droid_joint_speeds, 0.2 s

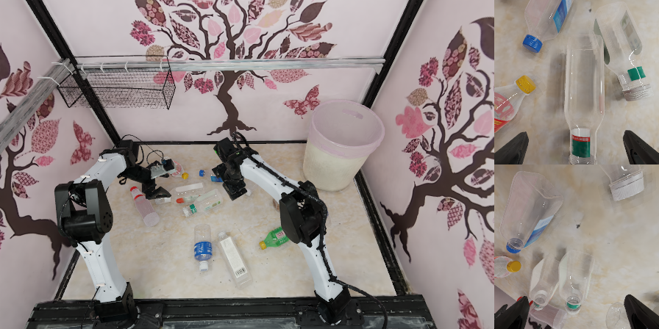R joints 36 128 115 -56 -6 91, 409 17 119, 22 30 -93, -76 -54 -36, 89. L joints 6 119 94 -58 35 80, 431 253 103, 16 -55 -82, -97 -24 -3, 89. Camera -115 -58 887, 63 -1 -77, -2 -100 -1

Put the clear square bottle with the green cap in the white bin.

[0.03, 0.15, 0.20, -0.09, -0.13, 0.18, 0.00, 0.00, 0.02, 0.04, -0.04, -0.01, 0.00, 0.00]
